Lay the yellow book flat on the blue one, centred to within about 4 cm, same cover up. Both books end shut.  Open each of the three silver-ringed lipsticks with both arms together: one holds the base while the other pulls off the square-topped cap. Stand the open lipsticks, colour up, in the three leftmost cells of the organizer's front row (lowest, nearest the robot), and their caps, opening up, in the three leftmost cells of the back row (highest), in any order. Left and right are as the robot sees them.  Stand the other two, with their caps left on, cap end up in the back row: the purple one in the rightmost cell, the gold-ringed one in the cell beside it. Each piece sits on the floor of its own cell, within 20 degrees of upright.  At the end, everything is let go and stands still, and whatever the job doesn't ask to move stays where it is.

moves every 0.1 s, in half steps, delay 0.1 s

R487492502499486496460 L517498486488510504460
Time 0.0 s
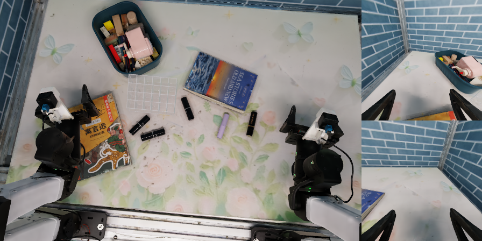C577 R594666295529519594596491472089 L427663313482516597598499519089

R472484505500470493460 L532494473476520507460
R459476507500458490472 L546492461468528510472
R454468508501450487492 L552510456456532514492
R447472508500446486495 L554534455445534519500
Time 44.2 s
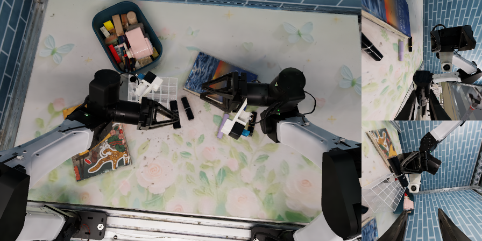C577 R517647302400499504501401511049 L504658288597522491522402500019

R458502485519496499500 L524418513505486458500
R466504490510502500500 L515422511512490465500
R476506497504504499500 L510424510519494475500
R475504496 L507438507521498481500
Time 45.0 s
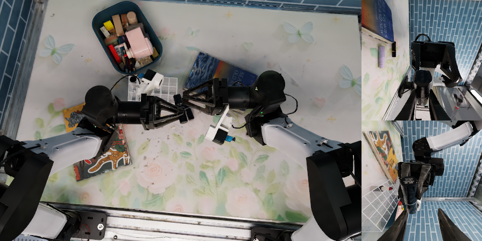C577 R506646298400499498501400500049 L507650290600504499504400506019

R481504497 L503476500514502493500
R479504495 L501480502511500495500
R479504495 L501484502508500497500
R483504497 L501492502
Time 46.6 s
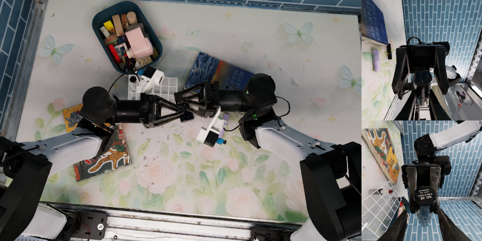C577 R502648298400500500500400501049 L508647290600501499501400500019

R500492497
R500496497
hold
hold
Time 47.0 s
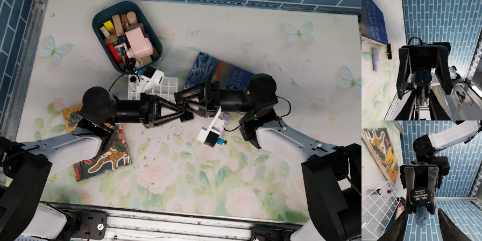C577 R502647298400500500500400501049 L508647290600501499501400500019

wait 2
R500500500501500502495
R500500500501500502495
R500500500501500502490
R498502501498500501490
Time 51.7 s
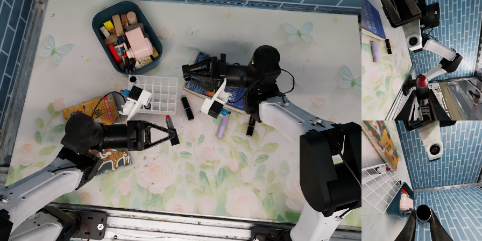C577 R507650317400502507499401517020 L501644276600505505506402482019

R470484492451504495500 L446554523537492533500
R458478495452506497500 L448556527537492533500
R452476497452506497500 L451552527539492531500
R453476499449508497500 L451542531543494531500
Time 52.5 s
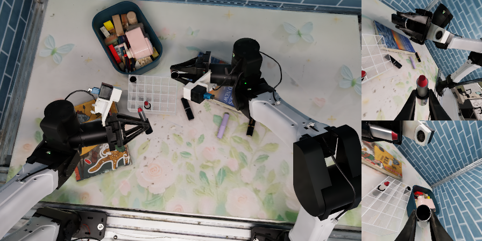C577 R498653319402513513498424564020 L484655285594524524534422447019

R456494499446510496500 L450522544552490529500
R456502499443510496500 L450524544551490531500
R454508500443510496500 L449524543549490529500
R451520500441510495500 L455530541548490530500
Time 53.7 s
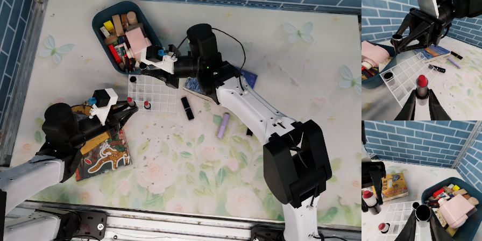C577 R478659324406531513509489599020 L474669302578528555560488421019

R480518489486500500500 L503514522517492507500
R479516490491498501500 L503526515509494506500
R479516490494496502500 L505528511506496505500
R476512487496496501500 L506524508508498504500
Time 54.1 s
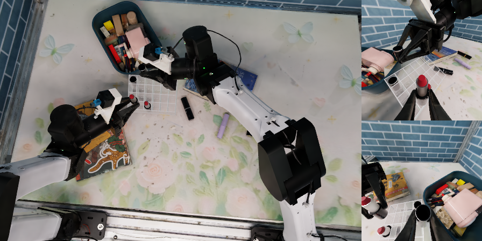C577 R477663325407534513512497599020 L474670305576526560563496422019

R476510487497496502500 L507524510508498504500
R475508488 L506526508505498504500
R478504489498496504500 L506520505503498505500
R479498490501494504500 L505514504
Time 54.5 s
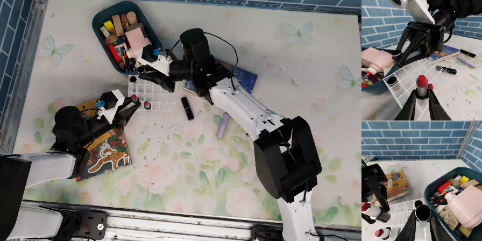C577 R476666324407535512513501599020 L475672306575525561563500423019

R482490491503494505500 L502512503
R482486491505494504500 L501514502
R483488490505494504500 L501516502
R485490489505494504500 L501514502
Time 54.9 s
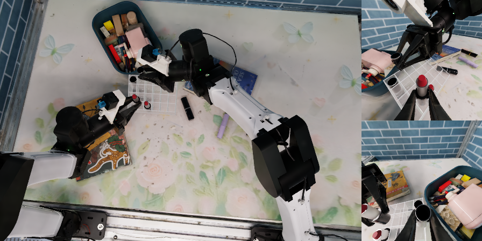C577 R476666324407535512513502599020 L475672307575524562564501423019

R485492489503494505500 L500510500
R490492492503496505500
R495494496
R499496498
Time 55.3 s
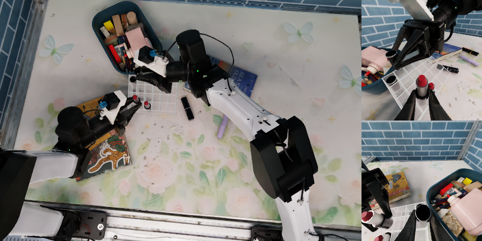C577 R474665324407534511512500599020 L475674306574525562564501423019

hold
R502504496
R503504498
R503506498
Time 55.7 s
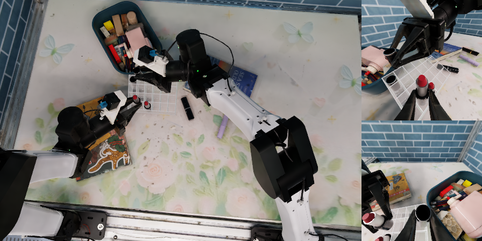C577 R473665323406533510511499599020 L475674306574526562564501423019

R503506498
R503506498
R503506498
hold
hold
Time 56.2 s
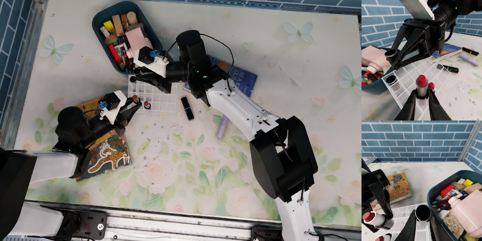C577 R473665323406533510511500599020 L475674306574526562564501423019

hold
hold
R499502496 L503504498
R498506490 L505508494
R499508491 L504512495
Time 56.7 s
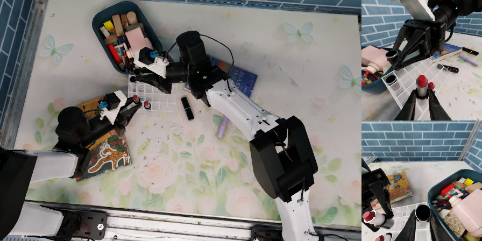C577 R474667323406533510511501599020 L475675306574526562564501423019

R499502498 L500512500
R496496505 L495512503
R499498508 L495510506502496499500
R497500507 L496508505
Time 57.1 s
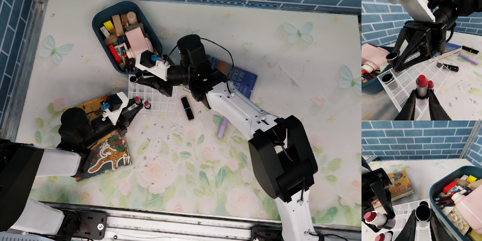C577 R474668322406533510511502599020 L476676306575525561563501423019

R499506508 L497512502
R499510513 L495510503
R498516511 L497506502
R497516509 L497502502
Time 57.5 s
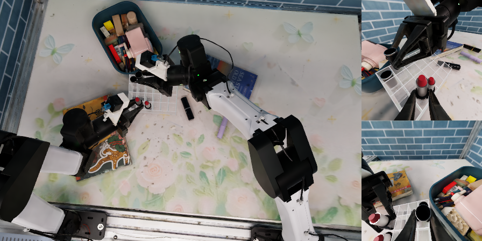C577 R474670322406533509510501599020 L476680306574526562564501423019

R496510508 L497494502
R499508508 L497496502
R499504508 L497498502
R499504508
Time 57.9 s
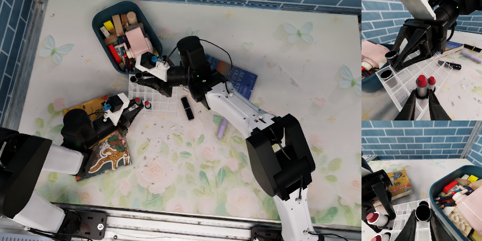C577 R474670322406533509510501599020 L476679307574526562564502423019

R499504508
R499504508
R499504508
R499504506
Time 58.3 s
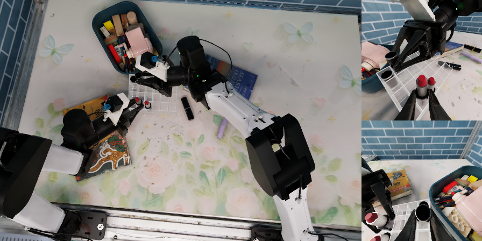C577 R474670322406532509510501599020 L476679307574525562564502423019

R501504504
R501504502
R501504502
R501504502
R501504502
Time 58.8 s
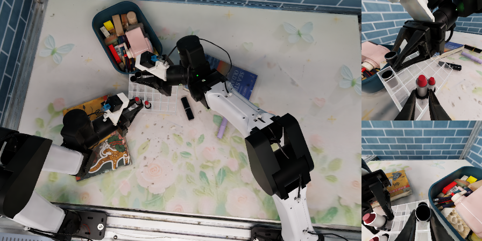C577 R473670323406532510510500599020 L476679307574525563564502423019

R501504502
R500504500
R502504499
R502504499
R502504499
R500504497
R502504499499500498514 L499500498500500500514
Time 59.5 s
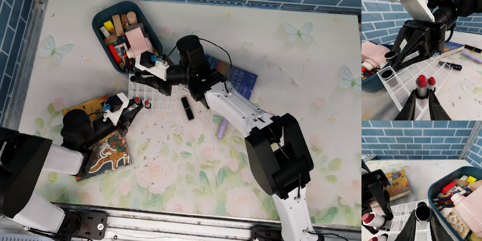C577 R473670323406532510510500599020 L476679307574525563564502424019

R502504499499500498507 L499500498500500500507
hold
hold
hold
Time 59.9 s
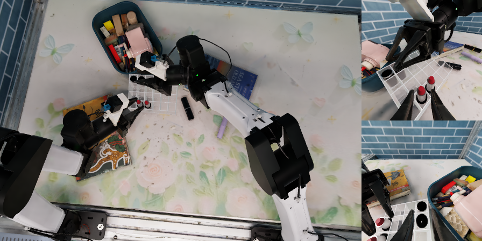C577 R473671323406533510511499599027 L476679307574525563564501424027

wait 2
R500490497 L500470500
R500480497 L500440500
R499478498 L500440500
R500442497 L475436481491500508500
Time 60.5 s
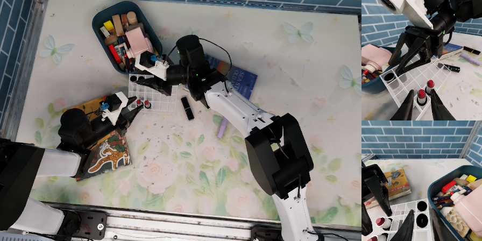C577 R473671323406534510511500599027 L476673307574523563564503424027

R503406498 L452452463474500518500
R531398496 L433452471469500514500
R559390493508500504500 L431464482466502507500
R578386492512500506500 L435494491458504500500
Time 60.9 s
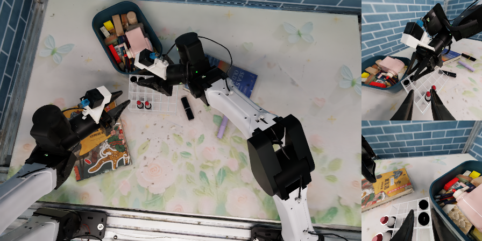C577 R475669322408538508511506599027 L467658305571526566567505426027

R584406488509508503500 L440498498457506491500
R577432478504512499500 L445476504466506482500
R563452468501516494500 L449454514475506478500
R548458471501520492500 L450452515477506474500
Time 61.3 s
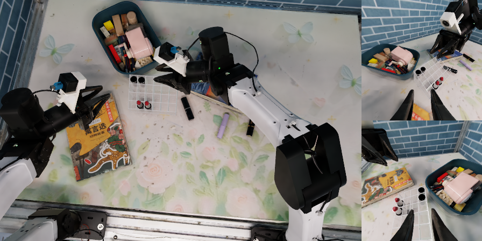C577 R489663321409540513517508598027 L455656309569534563570489430026

R534460476500524490500 L449454518476506473500
R527458479500526490500 L449452518478504472500
R530464479498532487500 L471462508482506478500
R529472475496536483500 L494476495489508484500
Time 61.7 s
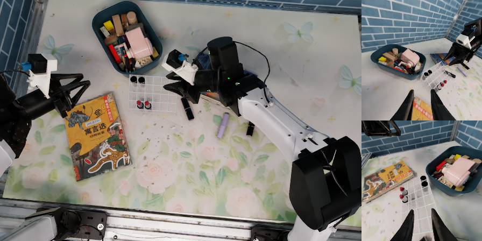C577 R496664315416550521531512594027 L444649315571532562570474433026

R528476471492540481500 L508488487492508489500
R527478472492542481500 L508490490494506492500
R531480474491544480500 L505490494497504495500
R534484476491546480500 L504490495498504497500
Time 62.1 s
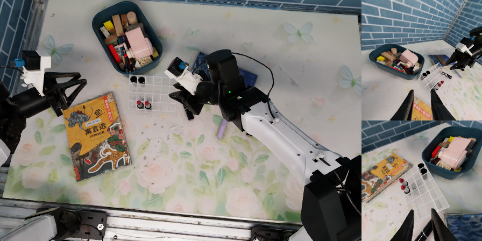C577 R500667310427562529546514587027 L444649313574532560568470433026

R536486475490548478500 L502488496
R538486474490548478500 L502488499
R538488474490548478500 L500490500
R539490473489548481500 L498492501
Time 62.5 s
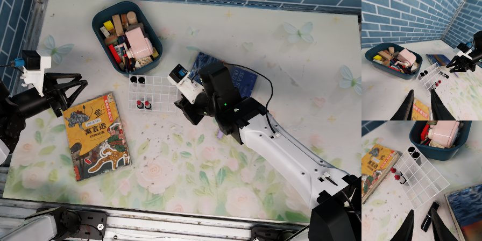C577 R504670305443574536565514575027 L445648313575531558566468432026

R539494473488548479500 L498494501
R539496473488548479500 L498494501
R534498476490548478500 L498496501
R527496483492546481500 L498496501
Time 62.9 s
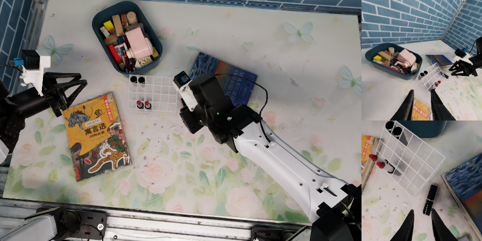C577 R509675299463585536581511558027 L445648313575531558566467432026

R518488495498538487500 L500496500
R510488508501530492500
R505496511503524493500
R501500512502520496500
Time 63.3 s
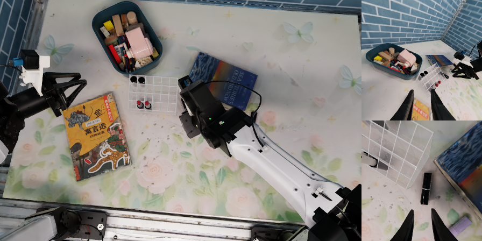C577 R513677296477591536590505544027 L445647313575531558566468432026

R496500512502518496500
R492494513503516498500
R490492514506516498500
R492492513506514498500
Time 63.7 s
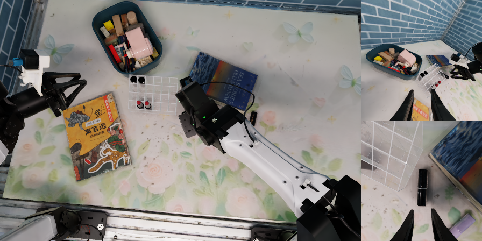C577 R513681296484593534593502537027 L445647313575531558566468432026

R494488512507510500500
R492482513508508501500
R490478514509504503500
R489476515509504503500
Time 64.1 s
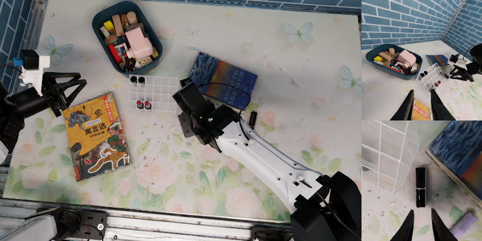C577 R514682295488594533594501533027 L445647313575531558566468432026

R489476515509502503500
R488476514509502503500
R491480511508502504500
R493484507507502503500
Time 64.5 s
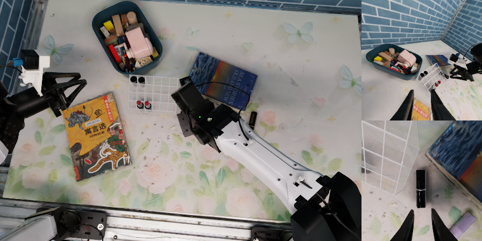C577 R513681296488593535595500532027 L445647313575531558566468432026

R496486508505500504500
R496486508505500504500
R495488506
R496488505
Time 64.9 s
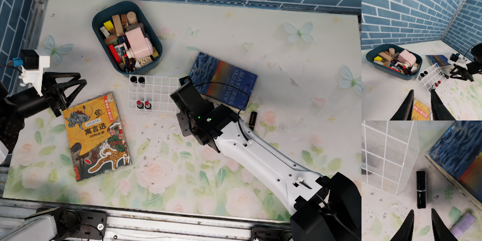C577 R513681297488593536595500532027 L445647313575531558566468432026

R498490504
R500490503
R498490501
R500492500
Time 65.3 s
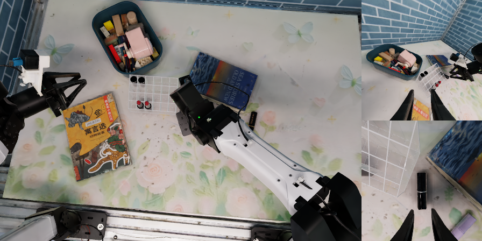C577 R513681297487592536595500532027 L445647313575531559566469432026

R500494500
hold
hold
hold
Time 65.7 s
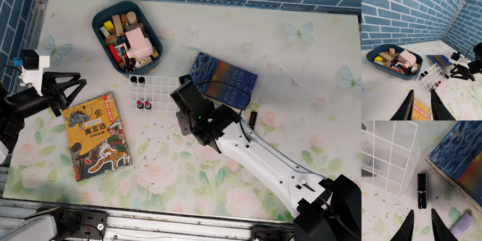C577 R512679297487592537595501532027 L445647313575531559566469432026

hold
R497518507496500498509
R498528514493502497509
R497540517491502497505
R501556509485502493500
R506566501482502491500
